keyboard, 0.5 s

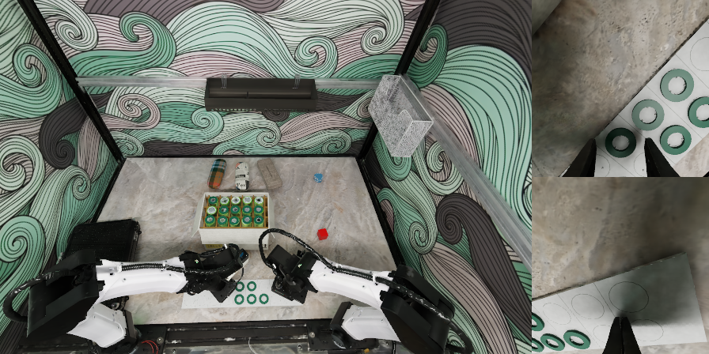R 78 849 242, -17 98 6, 91 18 -38, 0. L -104 837 261, 22 95 21, 71 -1 -71, 40. Camera 865, 2 76 65, 100 -2 0

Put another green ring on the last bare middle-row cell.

L> f2
